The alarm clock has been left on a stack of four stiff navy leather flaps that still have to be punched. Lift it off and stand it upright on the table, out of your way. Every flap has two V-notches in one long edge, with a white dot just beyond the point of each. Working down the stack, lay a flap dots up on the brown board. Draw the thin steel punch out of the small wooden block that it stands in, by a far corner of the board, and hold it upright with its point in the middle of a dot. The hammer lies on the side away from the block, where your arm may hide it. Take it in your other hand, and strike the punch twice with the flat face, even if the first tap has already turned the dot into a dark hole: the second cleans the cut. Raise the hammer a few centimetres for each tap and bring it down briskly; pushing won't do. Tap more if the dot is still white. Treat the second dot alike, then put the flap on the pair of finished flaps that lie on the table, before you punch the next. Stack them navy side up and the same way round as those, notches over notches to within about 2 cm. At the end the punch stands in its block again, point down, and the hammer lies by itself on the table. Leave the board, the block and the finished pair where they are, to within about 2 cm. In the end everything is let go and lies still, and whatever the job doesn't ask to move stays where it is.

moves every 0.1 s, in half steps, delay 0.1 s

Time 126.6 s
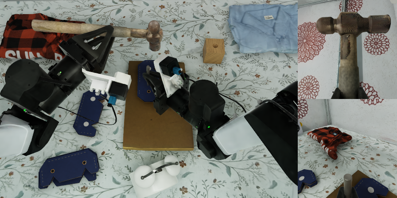C562 R497648350431511571572500570007 L481608351565480573502597526023

R506502613500500500494 L489568627481494505490
R510524585 L493576583479496504490
R506530551498496499494 L498568540485498503490
R502536513497494498494 L503554506488500500490
R497536496497494496494 L503546499490500501490
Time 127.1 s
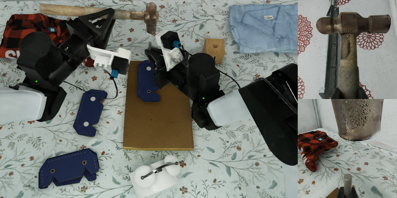C562 R499650368433511574574501567007 L480617368563486576498598520023

R498516495 L501534498494500499490
R500498496 L500526496494500499490
R500488496506496501494 L498524495
R500488496506496501494 L497524496494500499490
R500488496504496500494 L497524496494500499490
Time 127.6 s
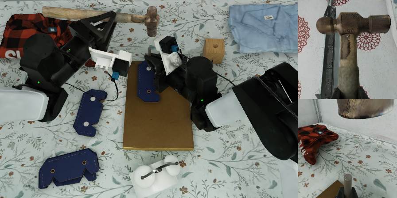C562 R498655368433514573574502568007 L480619368564487576498598519023

R500490496504496500494 L497524496494500499490
R500492496 L497524496494500499490
R501492498 L499518497494500499490
R503494499 L498510499
R503494499
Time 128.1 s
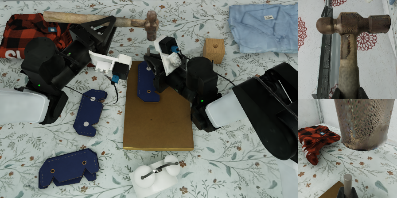C562 R498654367431513572572501569007 L480622368564489576498599516023

R502494501
R502494501
R499492502
R499494502
R499494502
R501494503
R502494501
R500494500
R500494500
R500494500
R501494503
R500494500
R500494500
R500496500
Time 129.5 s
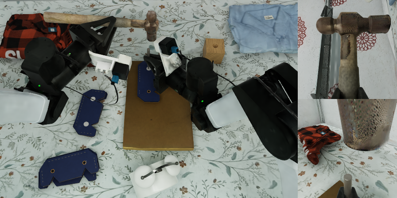C562 R498654367431513571572500569007 L480623368564489576498599516023

hold
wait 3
R505538498489500496494 L499498502
R509574496476500489494 L501498503
R507572495478500490494
R505564496480500491494
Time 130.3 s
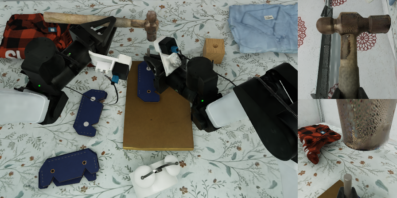C562 R498655367431514571572501569007 L480623368564489576498599516023

R505558496483500493494 L498588499475500509490
R505558496483500493494 L497678498448500519490
R505554496484500491494 L495664493451500518490
R504552497486500492494 L493624487460500514490
R504546497486500492494 L499486490501500503490
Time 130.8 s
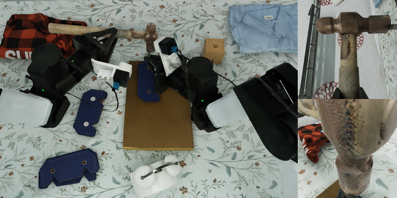C562 R498655367431515571572501569007 L480632368564497577497600507023

R504544497488500493494 L503394495529500493490
R504542497487500495494 L501384494532500492490
R503538499489500496494 L500376491534500492490
R503536499489500496494 L500514496495502504490
R503532499490500497494 L502658501454502520490
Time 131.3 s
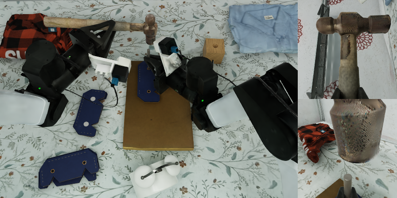C562 R498655367431515571572501570007 L479624367563490577499599514023

R503530499490500497494 L501662498452502521490
R503526499492500498494 L499636490458502518490
R502512501498500499494 L500498491500502504490
R501498503503500502494 L505416498524502498490
R501476503505500503494 L500398496527502497490
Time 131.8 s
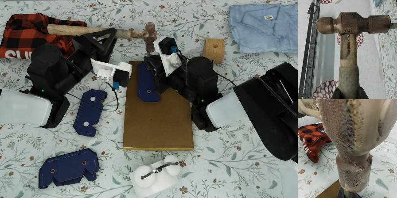C562 R498655367431515571572501570007 L479632368563497578497600506023

R501456503507500504494 L496382491525502496490
R501436503509500505494 L481374489521502496490
R502416501509500505494 L467380489516502495490
R538422494510508506494 L442420486493486480490
R572440485510516506494 L420460483471470461490
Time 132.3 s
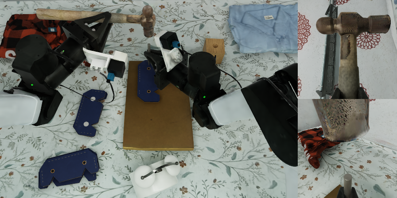C562 R498648367431512571572500569007 L477615366562486577500599517023

R603470480505524503494 L411508471451460448490
R613482478505526503494 L406542464441454442490
R613476478507526504494 L407558462436452442490
R611466477511526504494 L406560459436450442490
R600464480513524505494 L412558453438452443490
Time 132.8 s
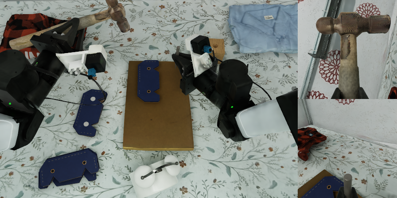C562 R519646361442515580581500559007 L460617358538495592527596494023

R589466483511522504494 L416558449438454443490
R563484489508516502494 L418564445438454443490
R545502493503512502494 L420570442435454443490
R523502497503508502494 L421568440435454443490
R512498500503504502494 L422562438437454444490
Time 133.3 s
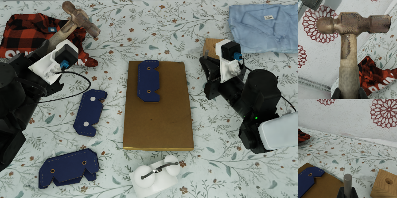C562 R534646359452514587587500549007 L446623348512518598562575478023

R503494502 L418554441440452444490
R502492501 L417540444444452444490
R502492501 L425538454450452442490
R502492501 L436544460452454441490
R502494501 L449582460451458440490
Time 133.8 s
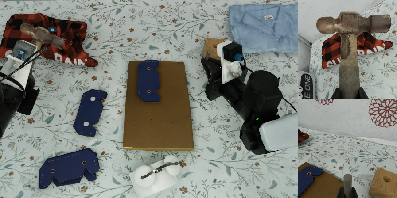C562 R535645359452514587588500548007 L430632338494548588589542483023

L459614459445462442490
L464642462445464447490
R502504501 L466658463444466453490
R502506501 L479634472459478466490
R502506501 L492602482474488476490
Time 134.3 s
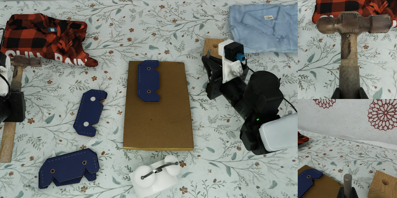C562 R535644359453511587588500548007 L419653332491573567599510503023

R500506500 L505570491489498487490
R500506500 L511550501498502492490
R500506500 L506540501500504496490
R500506500 L505538496497504496490
R500504500 L506528494495506497490
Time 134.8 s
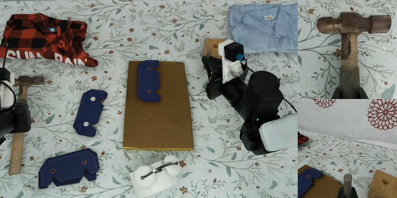C562 R535644359453512587588500547007 L419666329493579560600503508023

L505518496495504497490
L503514495496504500490
L503512495496504500490
L502514492494506499490
L503516490494506499490
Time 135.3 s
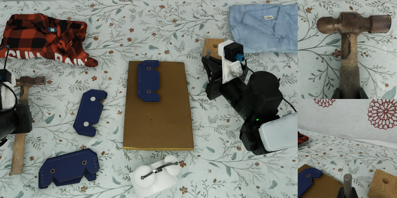C562 R535645359453512587588500547007 L419667330493579561600502508023

L503516490493506501490
L503512490495504502490
L502508492495504502490
L503504495
L502504497
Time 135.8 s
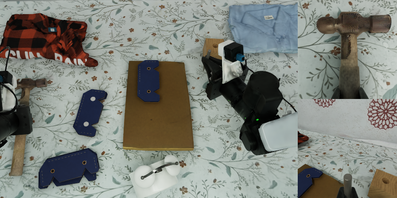C562 R535645359453512587588500547007 L419668329494580560600502507023

L500504496
L500504496
hold
hold
hold
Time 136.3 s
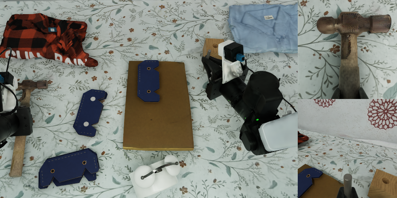C562 R535645359453512587588500547007 L419669329495581559600502506023

hold
L501496503
L501496503
L500498504503500499490
L499500506
L501508507
L501512507
L499514506
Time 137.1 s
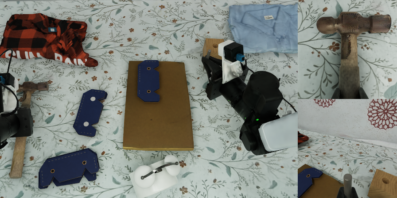C562 R535645359453512587588500547007 L419670328495582557600502506023

L500512504
L499508502
L500506500
L500506500503500499526
L500508500503500499526
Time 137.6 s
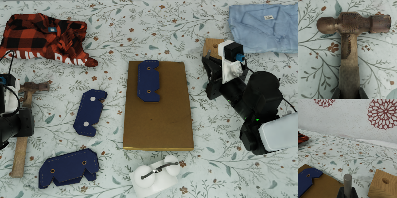C562 R535645359453512587588500547007 L419671329495581558600502506024

L499508497502500501522
L500524479491500500500
L500532470487500499500
L500532468484500500500
L499506477488500500500
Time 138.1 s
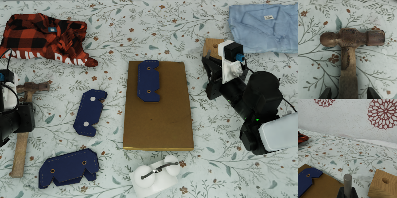C562 R535645359453512587588500547007 L419669332495577563600501506047

L500476488496500500500
L501448482493500501500
L500422479493500501500
L508398490498498499500
L516392495500496500500
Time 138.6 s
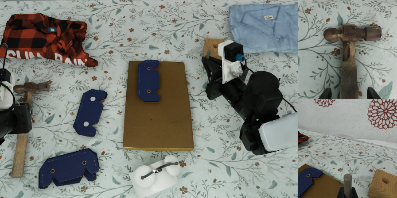C562 R535645359453512587588500547007 L419663329495579561600502506047

L556436506489492499508
L596478517479488497508
L628508525472490496511
L633518528472488501508
L633506533477488501511
